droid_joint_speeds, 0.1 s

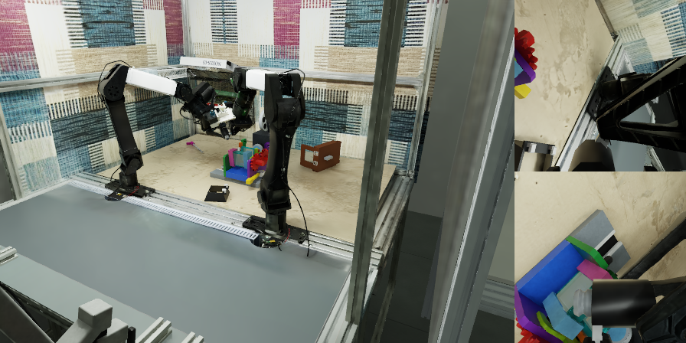R joints 51 79 79 -56 -5 -93, 213 -28 221, 25 47 -84, 51 67 53, 5. L joints -30 81 62 -35 60 -16, 213 18 222, -18 -90 -40, -45 -29 85, 48. Camera -864 -705 576, 82 44 -37, 47 -88 0

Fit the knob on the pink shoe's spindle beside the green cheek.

[0.00, 0.00, 0.00, 0.00, 0.00, 0.00, 1.00, -0.01, 0.00, -0.02, 0.03, -0.01, -0.01, 0.52]
